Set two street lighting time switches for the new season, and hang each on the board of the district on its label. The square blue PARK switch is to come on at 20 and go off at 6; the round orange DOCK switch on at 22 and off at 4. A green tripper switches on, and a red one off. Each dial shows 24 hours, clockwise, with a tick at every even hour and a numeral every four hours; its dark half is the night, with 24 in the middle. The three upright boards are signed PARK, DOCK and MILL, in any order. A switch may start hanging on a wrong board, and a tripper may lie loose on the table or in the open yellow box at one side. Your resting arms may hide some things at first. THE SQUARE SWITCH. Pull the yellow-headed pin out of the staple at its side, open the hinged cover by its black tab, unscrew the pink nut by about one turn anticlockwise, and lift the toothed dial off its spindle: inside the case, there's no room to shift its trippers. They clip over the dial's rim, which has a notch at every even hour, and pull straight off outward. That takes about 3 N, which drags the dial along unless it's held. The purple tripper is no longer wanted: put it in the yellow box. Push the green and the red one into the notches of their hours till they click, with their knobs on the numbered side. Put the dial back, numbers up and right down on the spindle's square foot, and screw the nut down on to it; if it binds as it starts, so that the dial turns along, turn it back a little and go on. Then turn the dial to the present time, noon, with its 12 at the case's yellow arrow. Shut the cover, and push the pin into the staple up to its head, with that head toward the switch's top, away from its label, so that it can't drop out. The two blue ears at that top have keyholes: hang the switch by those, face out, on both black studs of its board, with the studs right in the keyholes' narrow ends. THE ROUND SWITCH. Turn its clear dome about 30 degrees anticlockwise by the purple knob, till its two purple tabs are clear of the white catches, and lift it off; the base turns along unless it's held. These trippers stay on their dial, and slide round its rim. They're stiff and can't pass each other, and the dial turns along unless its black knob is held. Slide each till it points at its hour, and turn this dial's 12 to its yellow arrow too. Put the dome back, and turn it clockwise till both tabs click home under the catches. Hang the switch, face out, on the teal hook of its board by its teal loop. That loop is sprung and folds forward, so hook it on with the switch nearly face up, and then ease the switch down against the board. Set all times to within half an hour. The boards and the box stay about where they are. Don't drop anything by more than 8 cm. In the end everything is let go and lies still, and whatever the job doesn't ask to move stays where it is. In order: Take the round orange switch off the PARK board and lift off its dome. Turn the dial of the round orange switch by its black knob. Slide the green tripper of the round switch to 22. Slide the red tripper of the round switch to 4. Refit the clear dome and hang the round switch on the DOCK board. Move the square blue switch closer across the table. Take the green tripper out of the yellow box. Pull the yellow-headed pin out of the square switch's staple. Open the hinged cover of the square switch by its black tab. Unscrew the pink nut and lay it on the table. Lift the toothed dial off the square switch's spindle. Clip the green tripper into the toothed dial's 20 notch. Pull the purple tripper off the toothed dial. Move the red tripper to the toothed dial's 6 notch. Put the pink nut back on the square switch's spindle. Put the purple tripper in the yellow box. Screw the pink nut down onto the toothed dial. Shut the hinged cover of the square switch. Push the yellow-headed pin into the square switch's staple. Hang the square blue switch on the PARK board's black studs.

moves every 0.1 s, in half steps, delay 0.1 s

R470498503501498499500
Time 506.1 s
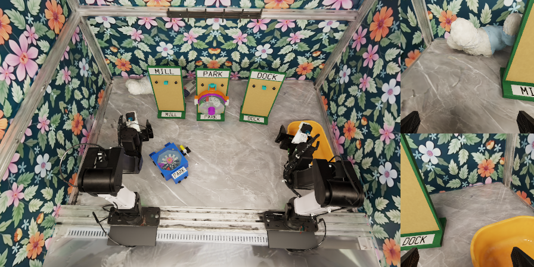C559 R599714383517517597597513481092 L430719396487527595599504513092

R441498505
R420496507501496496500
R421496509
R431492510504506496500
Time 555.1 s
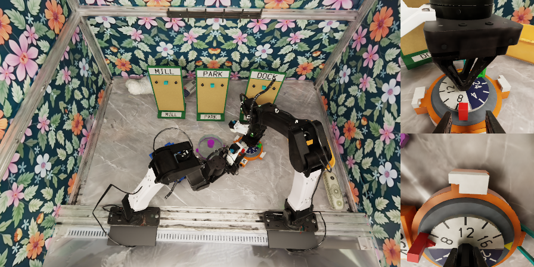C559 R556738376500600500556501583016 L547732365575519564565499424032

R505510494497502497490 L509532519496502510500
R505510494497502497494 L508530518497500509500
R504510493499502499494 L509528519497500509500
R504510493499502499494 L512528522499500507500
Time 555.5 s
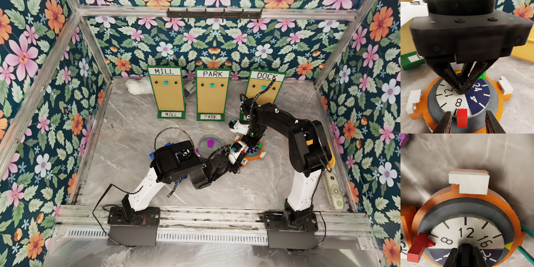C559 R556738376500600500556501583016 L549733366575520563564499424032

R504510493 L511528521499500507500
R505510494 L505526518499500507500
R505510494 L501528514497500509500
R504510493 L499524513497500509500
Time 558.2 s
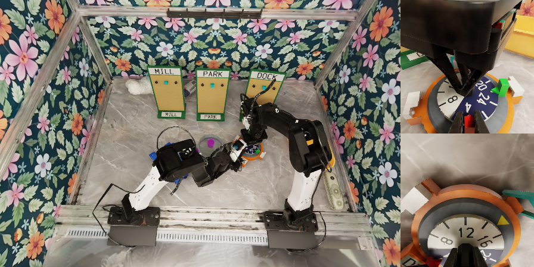C559 R557738376500600500598500521016 L550736369574522563565500424011

R503510491497506497490 L503506497
R503510491497506497490 L501506499500502503522
R503510491497506497490 L503508497500502503522
R501510493497506497490 L501506499499502501515
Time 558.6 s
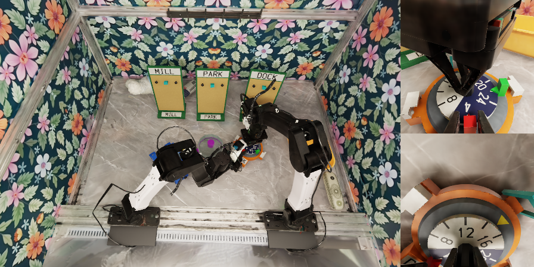C559 R557738376500600500598500520016 L550736369574523563564501424025

R503510491497506497490
R503510491 L499490501
R503510491 L500490503
R503510491 L488488495
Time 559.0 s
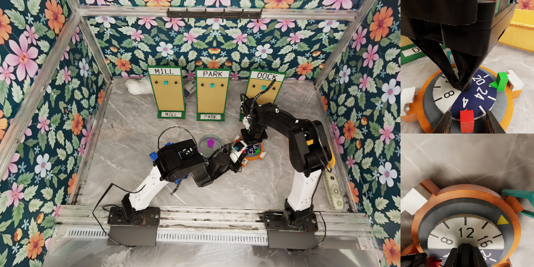C559 R557738376500600500598500519016 L551738369575524562564501423032

R503510491 L480484487
R503510491 L472484480
R503510491 L478482482
R503510491 L485478484
R503510491 L488476483
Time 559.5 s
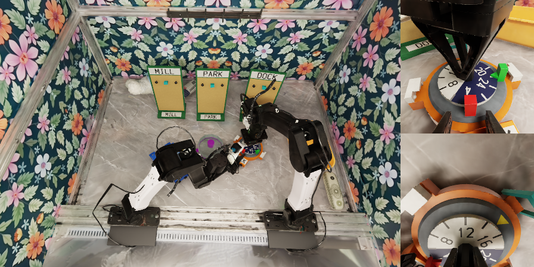C559 R557738376500600500598500519016 L547738367574526562564501423032

R503510491 L484474482
R503510491 L484472482503498494500
R503510491 L485470484504498493500
R503510491 L488468483504498493500
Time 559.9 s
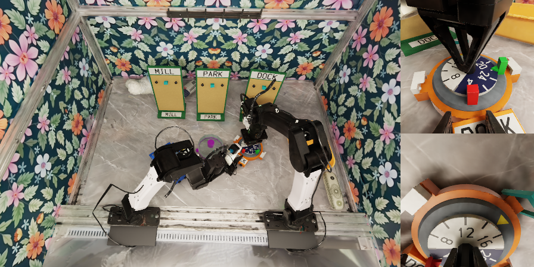C559 R557738376500600500598500519016 L545739366574527562564502423032

R503510491496536499490 L494468486504498493500
R503510491496568499490 L500466489503498491500
R503510491496596499490 L503466491504498490500
R501510493496610499490 L501470493503500491500
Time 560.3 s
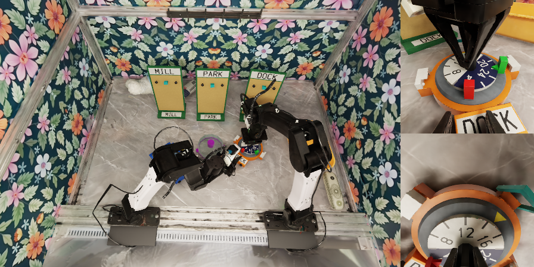C559 R557738376500600500600500504016 L543738365574527562564502423032

R501510493496618499490 L501472493503500491500
R500510492497622500490 L503472491503500491500
R500510492497590500490 L503474491503500491500
R498510493497558500504 L503480494503500494500
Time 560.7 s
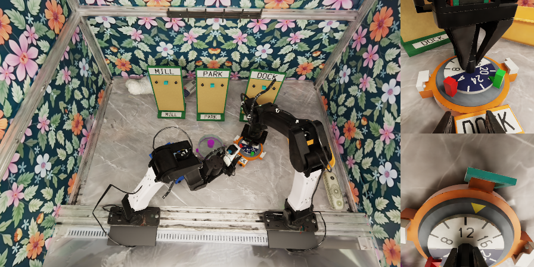C559 R557738376500600500589500454016 L543736364574525562564502423032

R498510493497532500490 L499492499
R498510493497518500494
R498510493497512500494
R498510493497508500494
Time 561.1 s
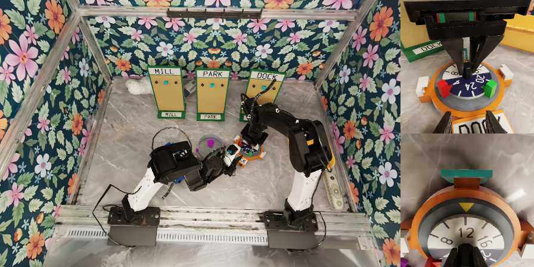C559 R557738376500600500580500440016 L544734364575523562564501423032

R498510493497506500490
R498510493497506500490
R498504493497506500490 L500502500500500500540
R498498493497506500490 L499502501500498500540
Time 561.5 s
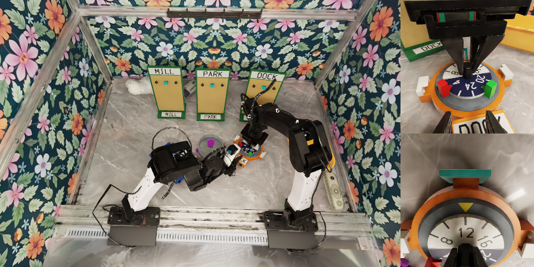C559 R557738376500600500579500439016 L544734364575523562564501423041

R498498493 L499502501500498500537
R498500493 L500502500500500500517
R498500493497504500520 L500504500499500501509
R498500493497504500520
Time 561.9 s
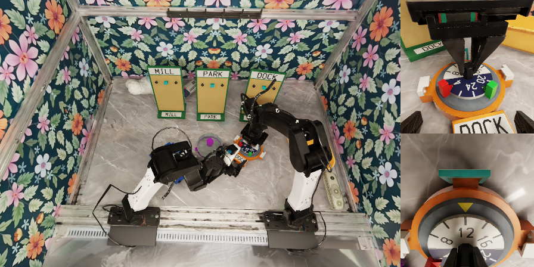C559 R557738376500600500579500439018 L543734364574523563564501424088

R498498493497504500516
R497494497
R497494497
R497494497
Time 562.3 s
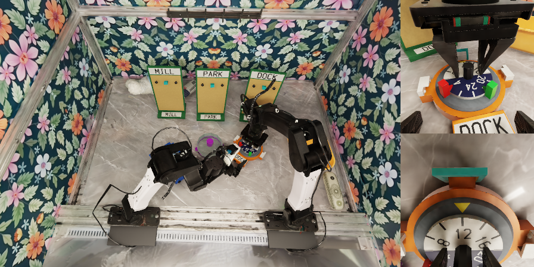C559 R558739375500600498579499438035 L543734364574523563564501424088

R497466500 L500512489495492506500
R497440500 L496520477490484510500
R496414504 L496526469486478515500
R496398507 L493524469484472515500
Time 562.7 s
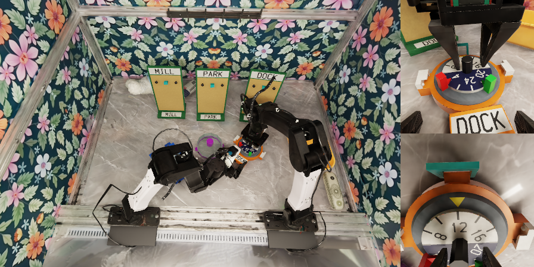C559 R558736375501600496578497437035 L543737361572527565567501426088

R472404501504486501500 L489520476484470515500
R448414498504472501500 L488520483485468513500
R447438492503470500500 L488516489489472512500
R442450492501464499500 L489512498493480510500
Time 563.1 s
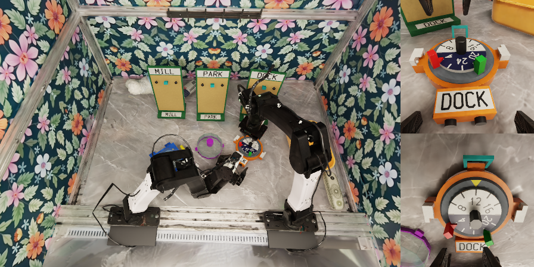C559 R552724377500600499582500442035 L543740356562536570575500434088

R442458495499460499500 L490506505497486506500
R452466499499466499500 L495496509499492501500
R442474501499460499520 L500490506
R438480497497456497520 L503490506
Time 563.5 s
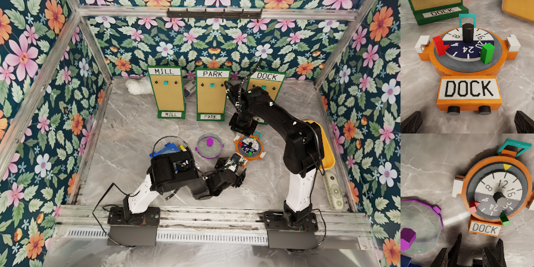C559 R542717376499600499590500457040 L541742355556540572579501438088

R450486500500464497511 L503488506
R443498499500460497500 L504488504
R441506499500456497500 L504490504
R451506506501464499500 L503496503
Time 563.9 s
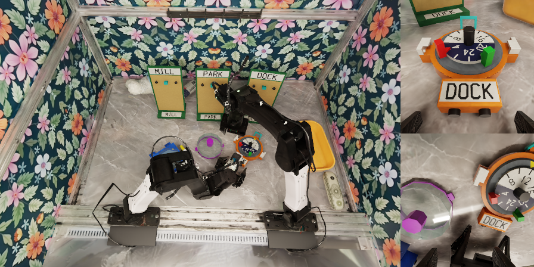C559 R532716376500600498597499474055 L542741356556540573579501439088

R446516505501464499500
R452518505501466499500
R448520509503464500500
R462514509504472501500
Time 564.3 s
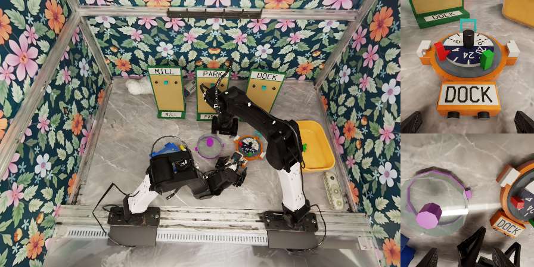C559 R524719375501600497600499490055 L542740356556539573579501439088

R468512508504476501500
R471508514506480503500
R467510515506480503500
R468510511506480503500
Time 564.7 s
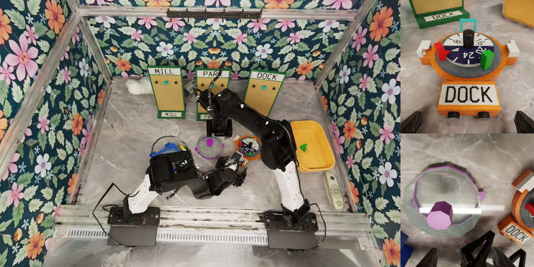C559 R519722375502600496600498501055 L542740356556539573579501439088

R472508512506482503500
R474506514506484503500
R474504517506486503500
R474506514506486503500
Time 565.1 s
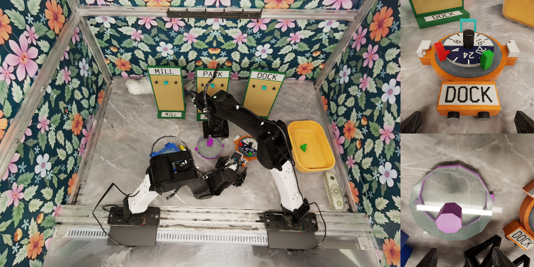C559 R516724375502600496600499507055 L542740356556539573579501439088

R479506511506486503500
R483502509504488501500
R488500510506492503500
R491500513506494503500
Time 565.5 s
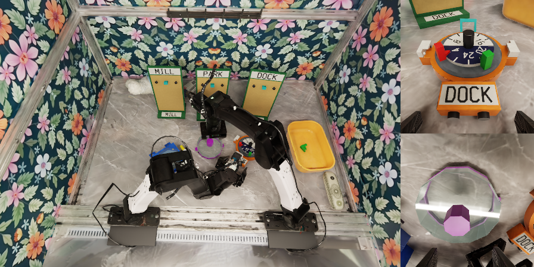C559 R514725375502600496599499511055 L542740356556539573579501439088

R493500510504494501500
R492500512504494501500
R493500510504494501500
R493498510504496501500
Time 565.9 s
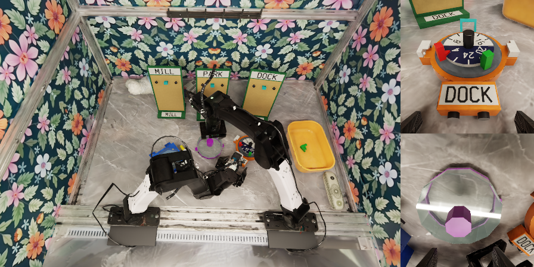C559 R513725375501600496599499512055 L542740356556539573579501439088

R495498509
R496498507
R499500504
hold
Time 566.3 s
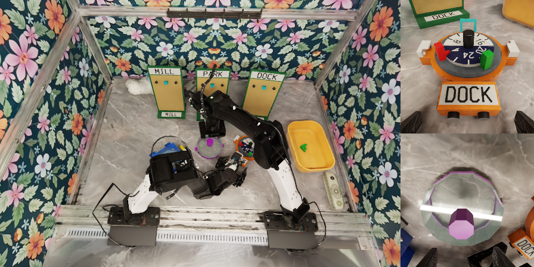C559 R513725376501600498599500514055 L542740356556539573579501439088

hold
hold
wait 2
R497518503500498500500 L505506507
R493534507 L512510514
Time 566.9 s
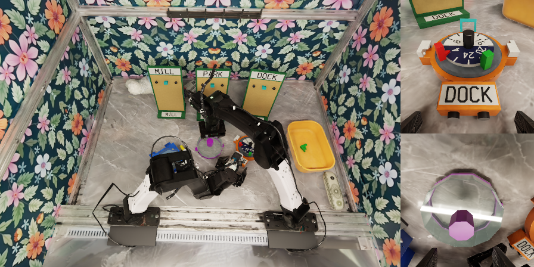C559 R512725377501600499599500514055 L542741356556539573579501439088

R492548509500496500500 L518512519
R493556505 L518512522
R496552502 L515512528
R497546503 L515514528
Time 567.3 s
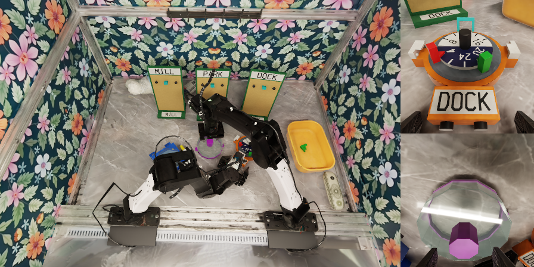C559 R511731378501600499599499515055 L545742358556539573579500439088

R499530501 L512510519
R499520501 L506506511
R500510500 L502500504
R501508499 L500500506
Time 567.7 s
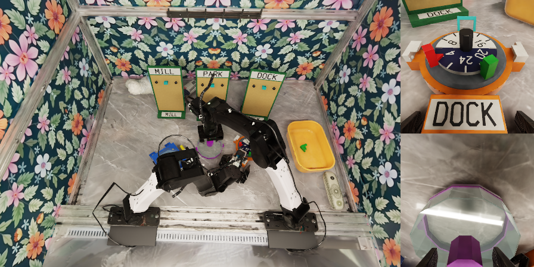C559 R511735378500600499599500516055 L546744360556540573579500439088

R503508497 L500498506
R504508496 L500498506
R504506496497498497460 L500498506501500501460
R503506497499498499460 L500498503501500501460
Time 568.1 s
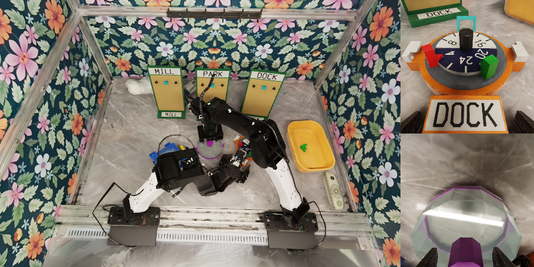C559 R511735378500600499599500516046 L546744360556540573579500439079

R501502499499500499462 L501498501501500501460
R503502497499500499471 L500498500501500501460
R501502499499500499471 L500500500501500501460
R503502497499500499471 L500500500501500501460
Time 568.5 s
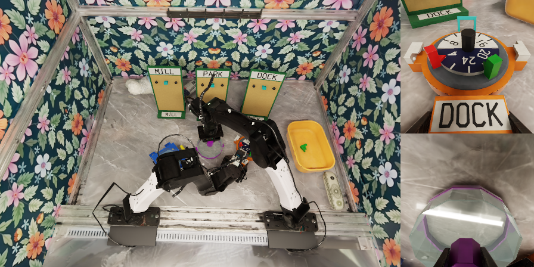C559 R511735378500600499599500516030 L546744361556540573579501439066

hold
hold
R501472499
R501442499
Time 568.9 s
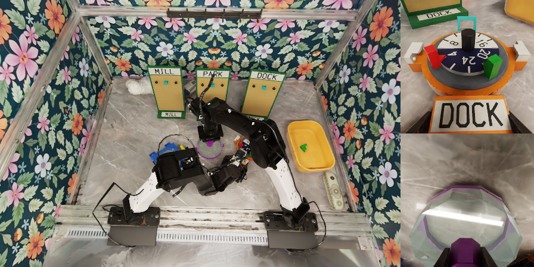C559 R511735378500600499599500516030 L547744361556540573579501439066

R501434499
R500412500
R503402497
R504412496
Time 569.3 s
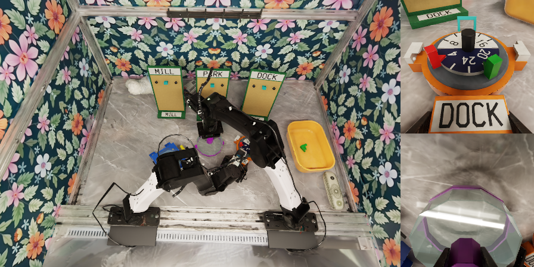C559 R510728379501600499599499516030 L547744361556540573579501438066

R531424490500504500490
R560436482497508497490
R563444485497508497490
R575434493506512503490
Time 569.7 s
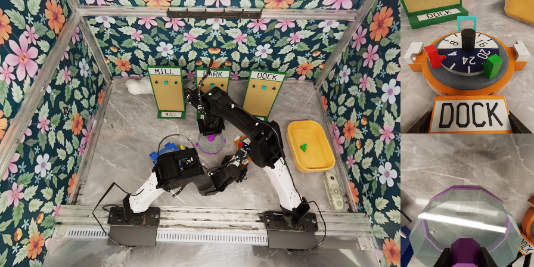C559 R513722377504600495599497516030 L547744361556540573579501438066

R582434500512516508490
R593444499512518508490
R563450509515514511490
R567458505512512508490
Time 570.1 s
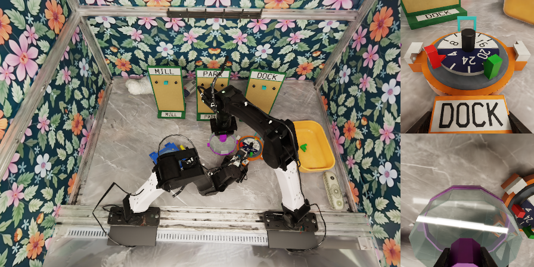C559 R526719375505600494600496508030 L547744360556540573579502438066

R568466506512512508490
R579464503513514509490
R561462505512512508490
R563460509513512509490
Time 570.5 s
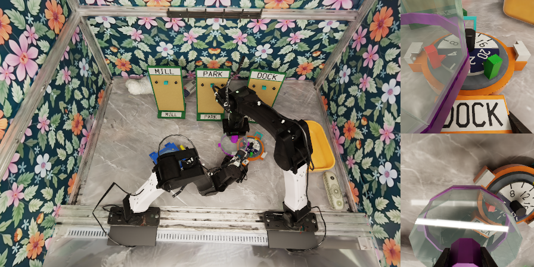C559 R538719374505600493600495502030 L547744360556540572578502438066

R565462506513512509490
R572466499512512508490
R562464503513512509490
R547472511516510509490
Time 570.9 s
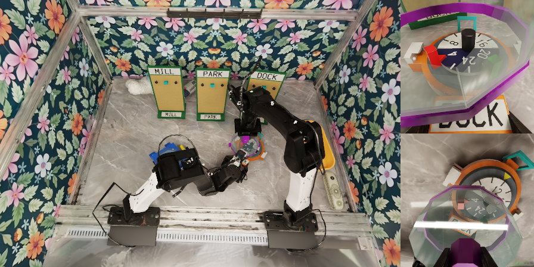C559 R550718373505600492600495495030 L547744360556539573579502438066

R533484511514506508490
R525490512514506508490
R520488513514506508490
R512478514514504508490
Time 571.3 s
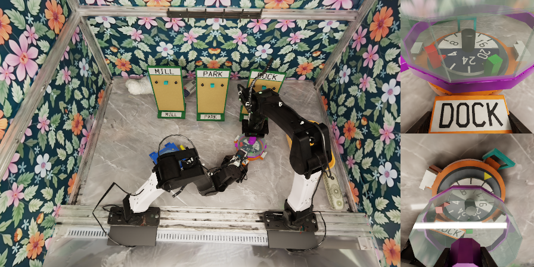C559 R556721372504600492600495492030 L547744361556539573579502438066

R506476517514504508490
R501478517514502508490
R499482516514502508490
R499486513513502507490
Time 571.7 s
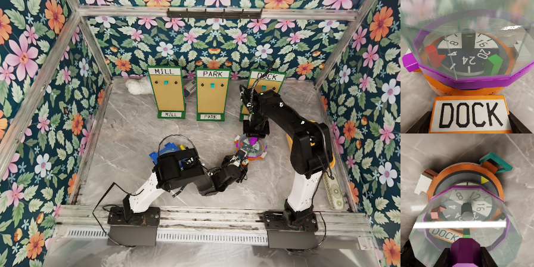C559 R557722373504600493600496492030 L547744361556539573579502439066

R499488513513504507490
R499484513513504507490
R499480513512504508490
R499476513512504508490
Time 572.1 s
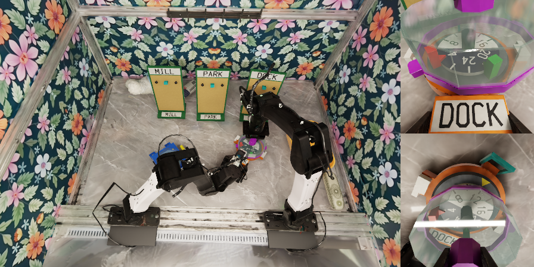C559 R557724373504600494600496492030 L547744361556539573579501439066

R500474511510504507490
R500474511510504507490
R500474508510504507490
R499474510510502507490
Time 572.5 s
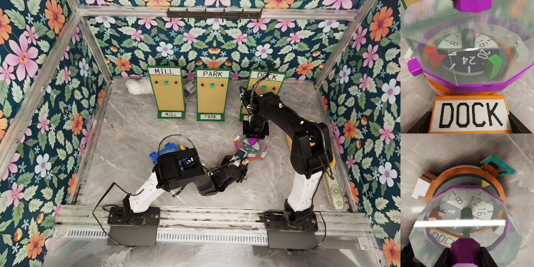C559 R557724374503600495600496491030 L547744361556539573579501439066

R497478506509502505490
R497488503
hold
hold
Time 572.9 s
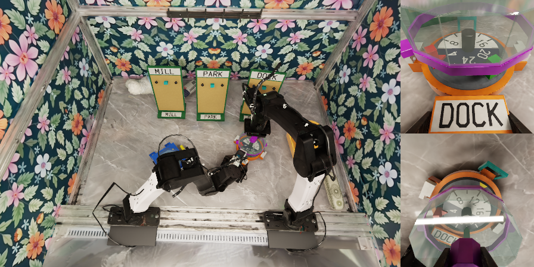C559 R557721375501600499600499490030 L547744361556539573579501439066

hold
R500504503
R503506506
R503512508
R503518508
R502524507
R500528503
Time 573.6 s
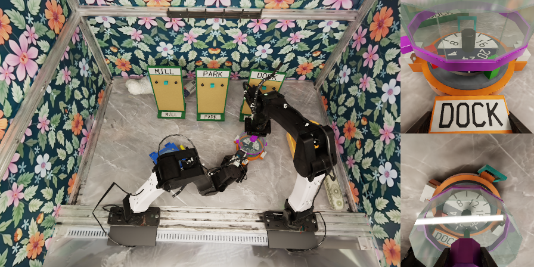C559 R557721376501600501599500489030 L547744361556539573579501439066

R500530500
R500530500
R500532500
R499530501
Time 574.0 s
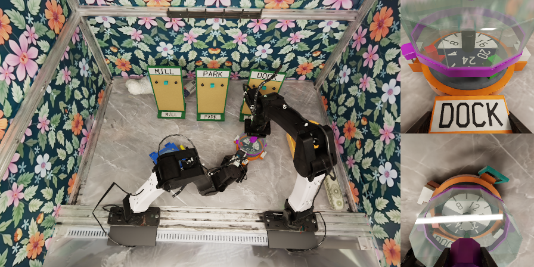C559 R558723376500600501599500489030 L547744361556539573579501439066

R499526501
R500522503
R500522500494498497490
R501522499494498497490
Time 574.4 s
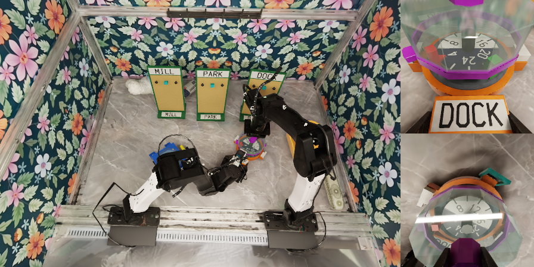C559 R557724377500600502599500489030 L547744361556539573579501439066

R501522499494498497490
R501520499494498497490
R503518497494498497490
R503510497
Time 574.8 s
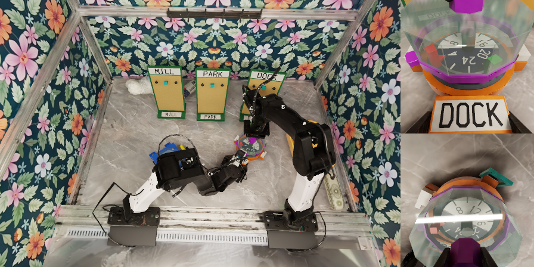C559 R557726377501600500599499490030 L546744361556539573579501439066

hold
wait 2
R500504500
R501508501
R501512501
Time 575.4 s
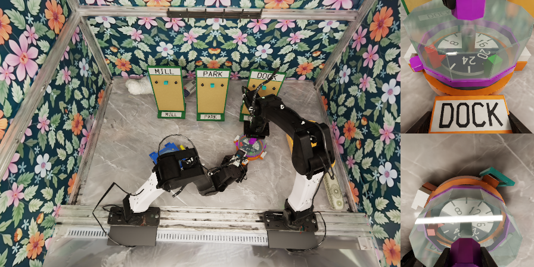C559 R558727376501600499600499490030 L546744361556539573579501439066

R499516501
R499516501
R499516501
R499516501
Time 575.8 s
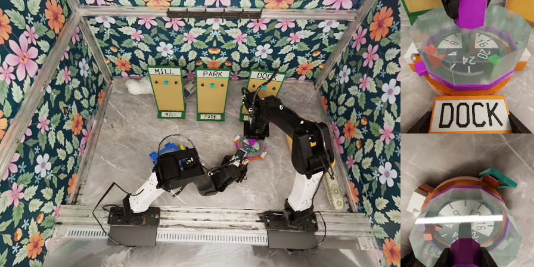C559 R558729376501600499600499490030 L546744361556539573579501439066

R497516503
R499512501
R499508501
R500508500
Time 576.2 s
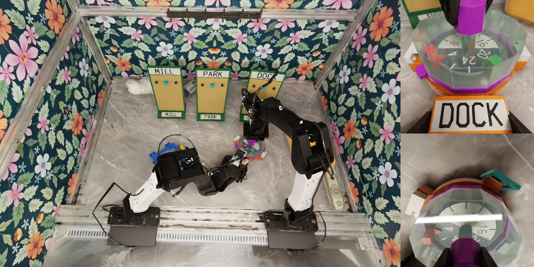C559 R558731376501600499600499490030 L546744361556540573579501439066

R499508501
R499508501
R499508499
R499508501
R500506500
R500506500
R500506500
R499506499
R500506497499514499490
R500506497499528499490
R501506499497540500490
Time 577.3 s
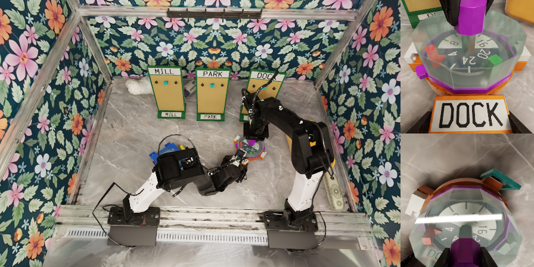C559 R557731376500600499599500489030 L546744361556540573579501439066

R504506498499548499490
R503506500499552499490
R501506499499556499490
R501504499499556499490
